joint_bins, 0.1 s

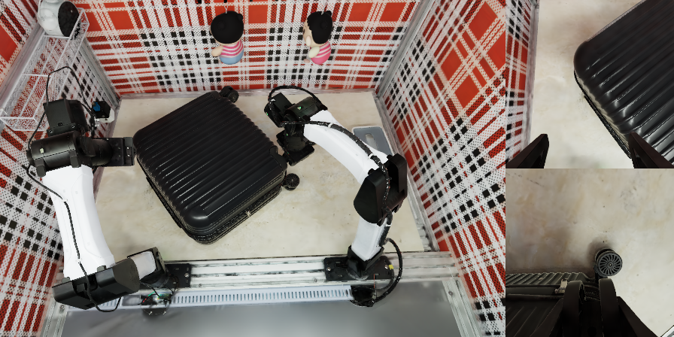R joints 36 104 99 -78 13 93, 319 -127 181, 21 -11 -97, -85 -51 -13, 46. L joints 17 68 90 -79 10 15, 255 350 317, 56 -1 -83, -1 -100 0, 72. Camera -166 17 930, 50 -1 -86, -4 -100 -1

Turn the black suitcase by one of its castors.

132 129 129 123 133 132 0 128 128 128 128 128 128 205
